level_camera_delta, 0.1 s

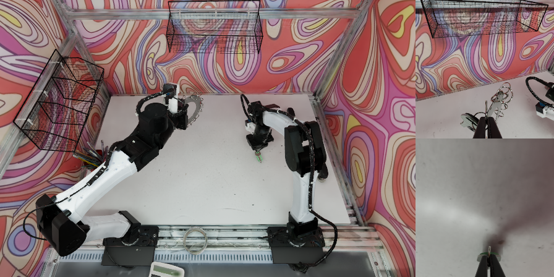R 205 899 550, 1 100 -3, 94 0 34, 2. L -100 573 534, 31 19 93, 95 0 -32, 1. Camera 937, -2 83 56, 100 2 0

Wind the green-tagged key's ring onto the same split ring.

R494509504500500499498 L500500500500500500499
